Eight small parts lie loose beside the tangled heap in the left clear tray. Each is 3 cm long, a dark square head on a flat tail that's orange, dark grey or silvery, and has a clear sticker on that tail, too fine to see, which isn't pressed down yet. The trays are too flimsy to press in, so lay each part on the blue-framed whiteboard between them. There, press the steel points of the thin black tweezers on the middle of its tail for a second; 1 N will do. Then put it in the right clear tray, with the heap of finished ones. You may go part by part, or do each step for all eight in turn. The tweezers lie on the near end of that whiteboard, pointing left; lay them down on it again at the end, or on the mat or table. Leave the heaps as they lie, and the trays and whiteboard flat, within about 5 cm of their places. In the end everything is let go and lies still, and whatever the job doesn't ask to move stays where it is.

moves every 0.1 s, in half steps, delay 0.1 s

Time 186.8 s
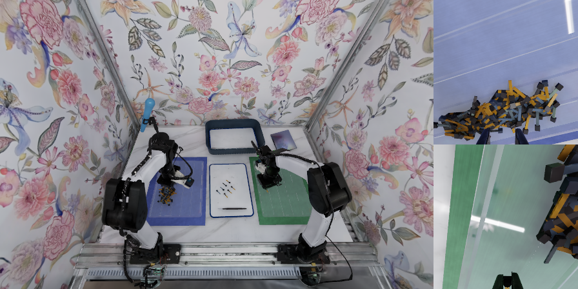C551 R566715356503600496595499530006 L451701352500600500466500406021

R502512505506508502500
R503516503504504502500
R503510503
R503508503
R503504503
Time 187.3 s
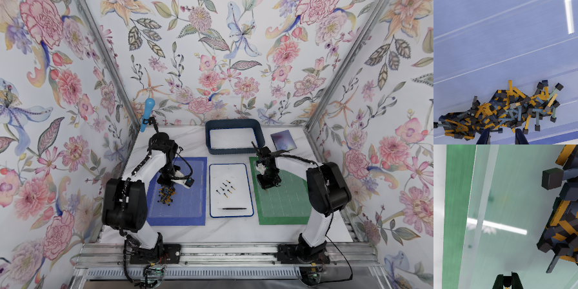C551 R566717356502600497596499528006 L451701352500600500466500406021

R504504502
R504502500
R504502500
hold
hold
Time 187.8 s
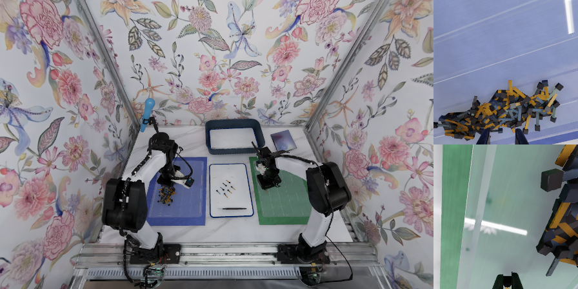C551 R567718356502600497596499528006 L451701352500600500466500406021

hold
hold
hold
hold
hold
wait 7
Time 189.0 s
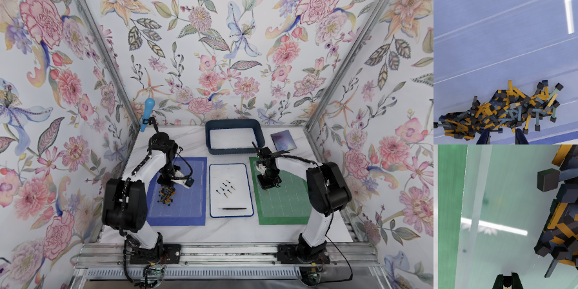C551 R567717356502600498596499527006 L451701352500600500466500406021

hold
hold
hold
hold
R500490500500500500515
R500478500500500500515
